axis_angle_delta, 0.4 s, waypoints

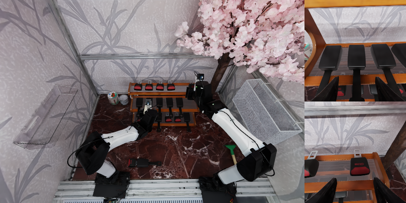R 449 -162 336, 91 1 -40, 1 -100 -1, 68. L 384 113 195, 93 4 -36, 3 -100 -2, 63. Camera -125 51 905, 63 5 -77, 6 -100 -1

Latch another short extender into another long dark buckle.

right position: 0.1 -0.6 -0.2; rotation: -0.43 0.51 -0.74 1.5; gripper: 6.9
left gripper: 6.2
